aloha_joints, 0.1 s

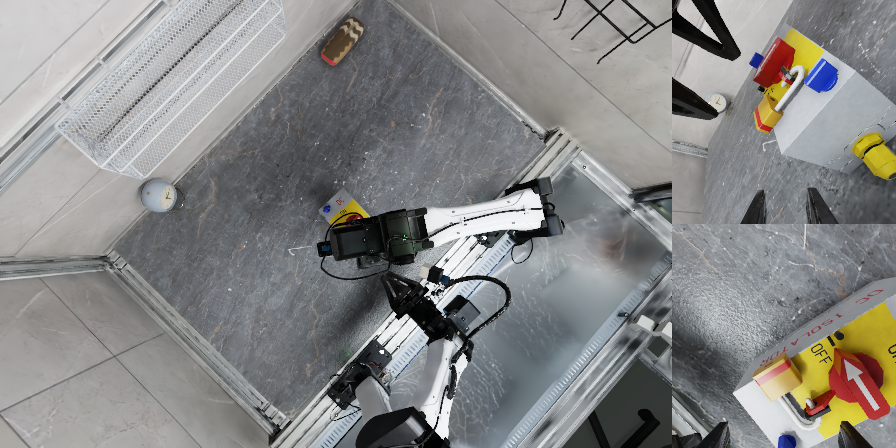R joints 54 116 114 -77 -3 1, 249 44 174, 7 17 -98, 80 -60 -5, 62. L joints -94 92 45 -46 -74 -39, 141 59 126, 96 -5 -28, -26 -57 -78, 24. Camera 289 91 928, 5 -5 -100, -73 -68 0
[-1.640, 1.602, 0.779, -0.797, -1.290, -0.684, 0.25, 0.938, 2.032, 1.994, -1.351, -0.044, 0.017, 0.65]

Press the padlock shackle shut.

[-1.640, 1.602, 0.779, -0.797, -1.290, -0.684, 0.25, 0.952, 2.067, 2.031, -1.421, 0.034, 0.605, 1.00]
